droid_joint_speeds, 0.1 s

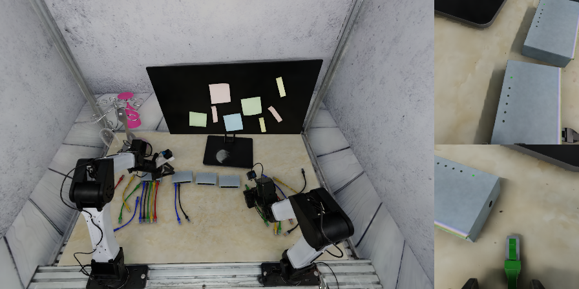R joints 16 92 21 27 -4 -3, 330 -197 19, 69 27 -67, 36 -93 -1, 35. L joints -2 119 75 -26 49 62, 429 168 56, 21 -75 -63, -96 -28 1, 14. Camera -146 -47 877, 67 -1 -74, -1 -100 -1

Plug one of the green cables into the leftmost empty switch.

[-0.01, 0.05, -0.01, 0.12, -0.01, -0.01, 0.59, 0.00, 0.00, 0.00, 0.00, 0.00, 0.00, 0.84]
